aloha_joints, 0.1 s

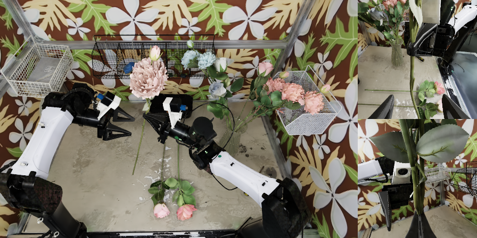R joints 37 84 60 40 -29 15, 309 38 401, 36 90 23, 93 -34 -14, 2. L joints -8 100 109 -88 74 72, 300 101 363, -7 -96 -28, -99 3 13, 63. Camera -97 -56 899, 62 -1 -78, -2 -100 0
[-0.140, 1.749, 1.899, -1.533, 1.299, 1.254, 0.67, 0.641, 1.465, 1.043, 0.707, -0.511, 0.267, 0.03]

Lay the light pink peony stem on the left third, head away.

[-0.237, 1.663, 1.715, -1.161, 1.308, 0.927, 0.68, 0.617, 1.476, 0.998, 0.858, -0.622, 0.379, 0.00]
